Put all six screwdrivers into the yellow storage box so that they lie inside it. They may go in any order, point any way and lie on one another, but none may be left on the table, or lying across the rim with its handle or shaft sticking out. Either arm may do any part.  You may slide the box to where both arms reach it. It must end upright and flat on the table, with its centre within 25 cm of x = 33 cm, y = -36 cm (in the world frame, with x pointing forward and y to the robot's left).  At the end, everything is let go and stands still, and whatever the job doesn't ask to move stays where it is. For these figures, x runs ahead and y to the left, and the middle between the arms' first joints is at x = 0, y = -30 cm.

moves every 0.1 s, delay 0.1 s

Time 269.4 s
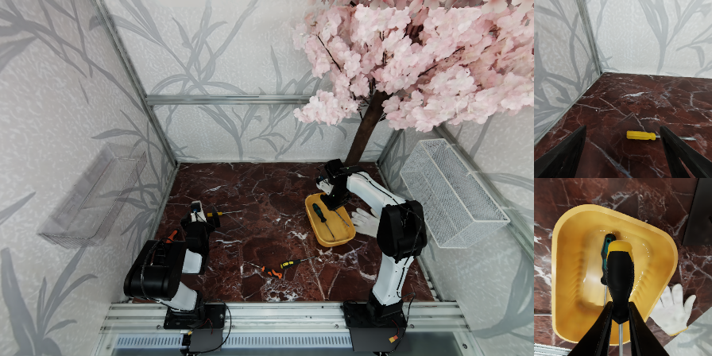C551 R571705371503599511587492548019 L433698367479521595598504521095

R507484505505502501490
R506483505505502501490
R505484505505501500490
R504484505505501501490
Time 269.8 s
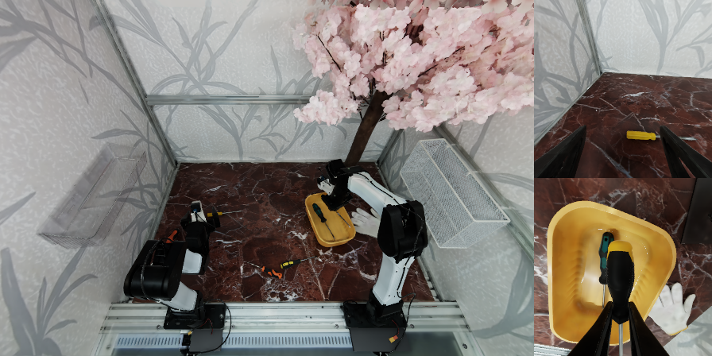C551 R572704371503599511588492547019 L433698367479521595598504521095

R503485505505501500490
R503488504504501500490
R501494503
R500498503
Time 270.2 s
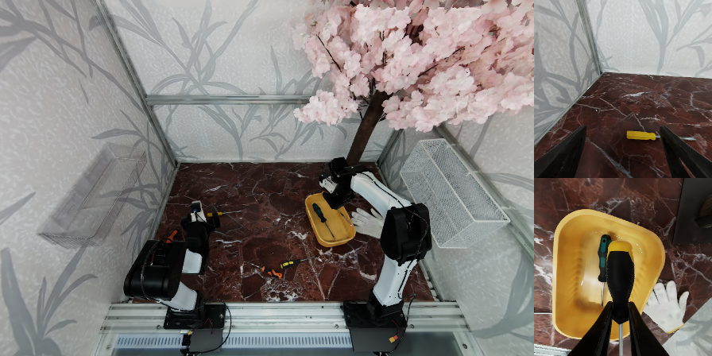C551 R573701372503599515588491547020 L433698367479521595598504521095

R500499502
R500499502
hold
hold
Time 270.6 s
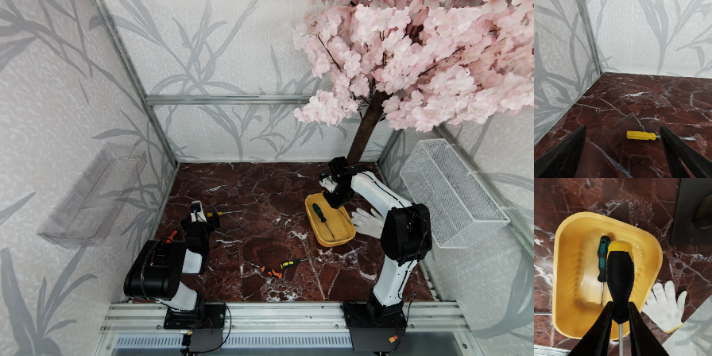C551 R573700372503599516588490546020 L433698367479521595598504521095

hold
R501516501
R501531501
R502542500
R502540497
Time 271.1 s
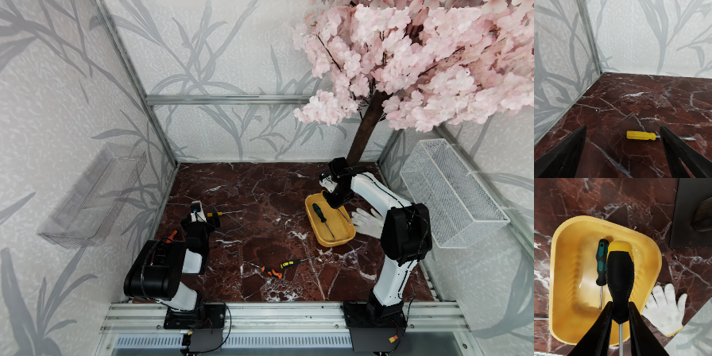C551 R573704373503599517588490546020 L433698367479521595598504521095

R501537499
R501535501
R501536499
R502535497497500499490
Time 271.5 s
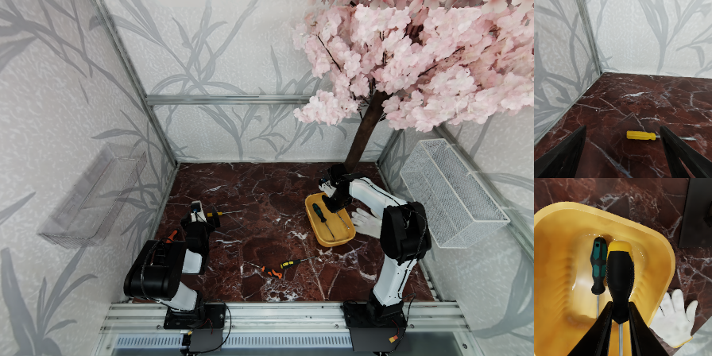C551 R573711374503598518588489545020 L433698367479521595598504521095

R502532496497500499490
R501529496497499499490
R501527496497499499490
R502527495496499499490
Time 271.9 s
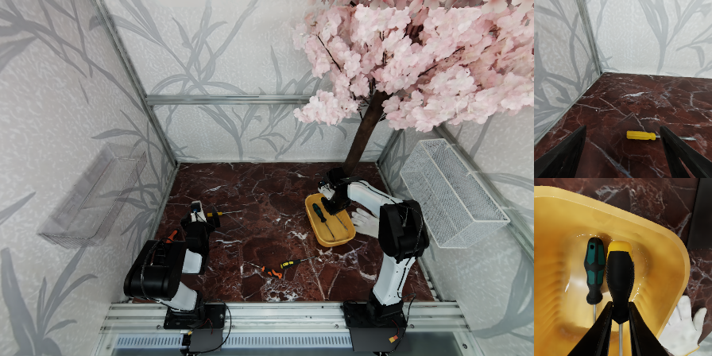C551 R573715374503598519589489545020 L433698367479521595598504521095

R502527493496500499490
R502527492496500499490
R502524492496500499490
R502521492495499499490
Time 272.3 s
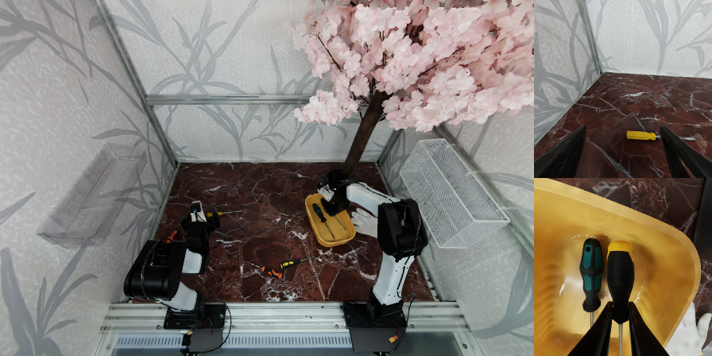C551 R574718375503598520589489545020 L433698367479521595598504521095

R502519493495499499490
R502518492495499499490
R501517492495500499490
R501516492496500499490
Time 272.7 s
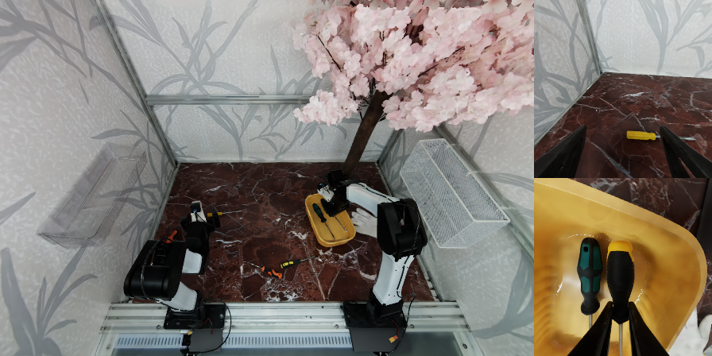C551 R574719375503598519588489545020 L433698367479521595598504521095

R501515492496500499490
R501510494497500499490
R500504497
hold
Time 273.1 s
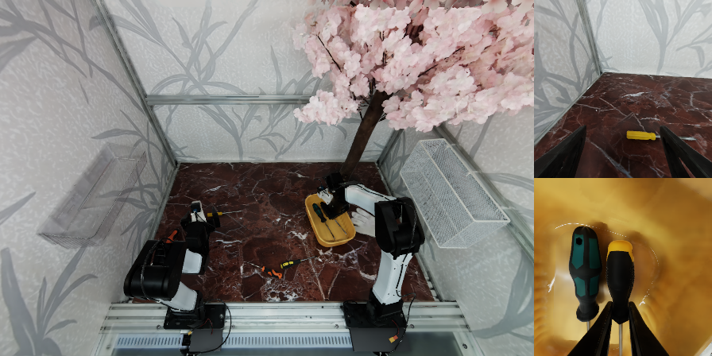C551 R574723373504599516588490546020 L433698367479521595598504521095

hold
hold
R500500500500500500515
R500500499500500500515
R500500500500500500513
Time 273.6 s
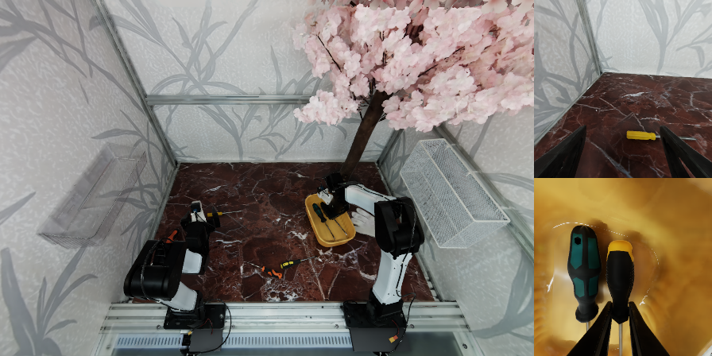C551 R574723373504599516588489546033 L433698367479521595598504521095

hold
hold
hold
R496485496499496500500
